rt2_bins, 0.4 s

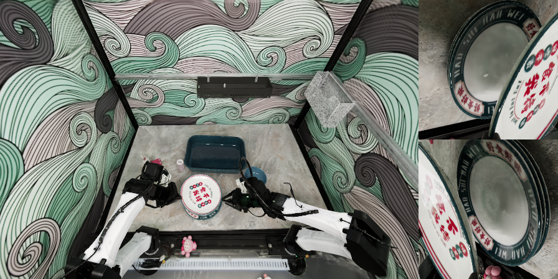R 163 -23 109, 20 77 -60, -20 -57 -80, 27. L 165 189 141, 16 -53 -83, 27 -79 56, 4. Camera -125 53 884, 65 0 -76, 0 -100 0

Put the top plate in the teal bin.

0 129 134 124 130 127 129 185 128 128 128 128 128 128 255
